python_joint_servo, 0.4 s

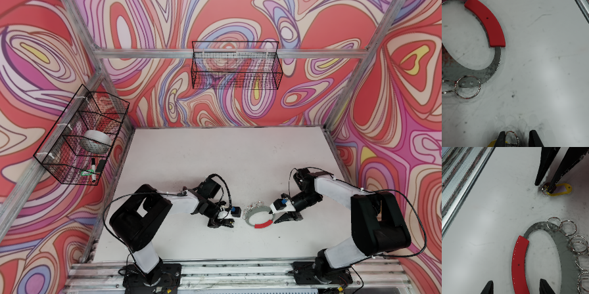R joints 9 90 47 -60 -49 -106, 179 -151 82, -24 73 -64, 95 31 -1, 35. L joints -40 98 42 -11 41 57, 178 17 23, -20 -69 -69, -97 25 3, 19. Camera -118 59 880, 63 0 -77, -1 -100 0
right.servo_j([0.159, 1.570, 0.819, -1.049, -0.860, -1.851])
right.gripper.move(0.035)
left.servo_j([-0.691, 1.714, 0.728, -0.197, 0.722, 0.998])
left.gripper.move(0.019)

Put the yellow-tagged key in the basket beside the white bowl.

right.gripper.move(0.036)
left.servo_j([-0.698, 1.735, 0.726, -0.168, 0.689, 0.979])
left.gripper.move(0.000)
